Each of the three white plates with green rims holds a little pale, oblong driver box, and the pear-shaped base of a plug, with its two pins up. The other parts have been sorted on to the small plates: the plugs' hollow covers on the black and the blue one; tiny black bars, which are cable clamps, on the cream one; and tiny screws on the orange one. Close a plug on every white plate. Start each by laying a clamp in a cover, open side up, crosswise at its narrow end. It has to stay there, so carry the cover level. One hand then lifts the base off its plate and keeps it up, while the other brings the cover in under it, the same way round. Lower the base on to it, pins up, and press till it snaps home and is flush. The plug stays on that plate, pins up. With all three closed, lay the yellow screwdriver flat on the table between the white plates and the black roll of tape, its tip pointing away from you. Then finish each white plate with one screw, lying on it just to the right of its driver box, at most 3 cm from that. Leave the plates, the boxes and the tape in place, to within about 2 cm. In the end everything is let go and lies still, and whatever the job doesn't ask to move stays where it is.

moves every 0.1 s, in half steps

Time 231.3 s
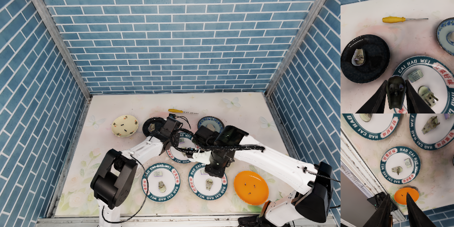C552 R541690317499600501537500593031 L499714372511579560598501481036

R493562511506494506500 L508440525547500490500
R495562512506494506500 L508442523549500492500
R495562512506494506500 L506438525549500490500
R495560512506494506500 L506434525549500490500
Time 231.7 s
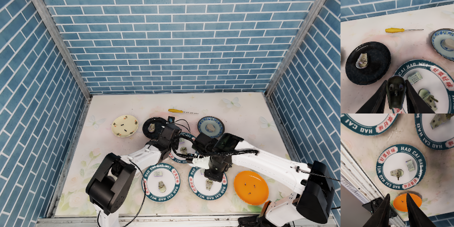C552 R542702316500600500535500594031 L499712371513567574598502481036

R495560510506494506500 L506432523549502490500
R497558508504494504500 L507438519545502492500
R502556504502494502500 L505446514541502495500
R504544502 L505458508530502498500
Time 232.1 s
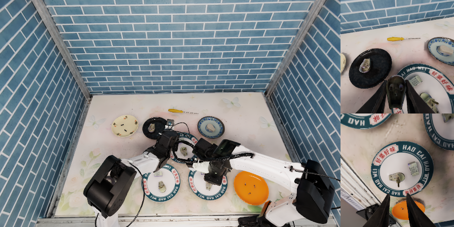C552 R543710316499600501533500594031 L498710371514555582598503481036

R508536499498496498500 L502468504522502500500
R506522500 L502468506516502499500
R502514502 L501468508512502499500
R502514502 L503466510512502497500
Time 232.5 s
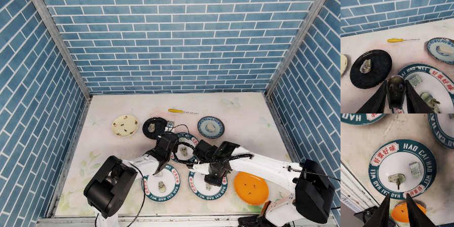C552 R543712316499600501533500594031 L498710371515552584598504480036

R504514500 L503468510510502497500
R504514500 L503468510510500497500
R504514500 L501470508510500499500
R504512498 L501474508508500499500
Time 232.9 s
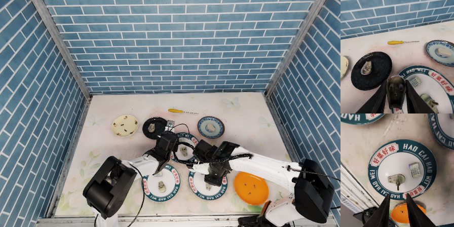C552 R543713316499600501533500595031 L498708371515550585598504480036

R504510498 L502482506506500498500
R502504498 L500492504
hold
hold
